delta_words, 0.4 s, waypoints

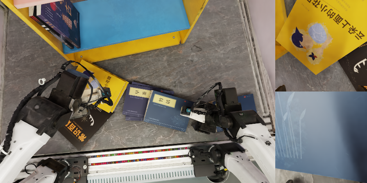R 240 739 30, -31 95 7, 25 1 97, 70. L -207 613 105, -9 92 38, 18 39 -90, 85. Camera 756, 0 98 18, 100 0 0

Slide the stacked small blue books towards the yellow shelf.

R down 10 away 2 tipaway 0 open 1 L right 0 tipaway 0 open 1
